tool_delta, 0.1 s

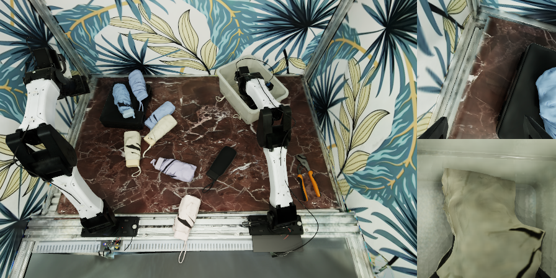R 234 857 626, 39 90 17, 53 -7 -84, 70. L -513 683 581, -19 82 54, 95 1 32, 73. Camera 881, 1 88 47, 100 -1 0

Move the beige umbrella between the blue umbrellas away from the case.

R513501467508503505499 L500500500500500500501
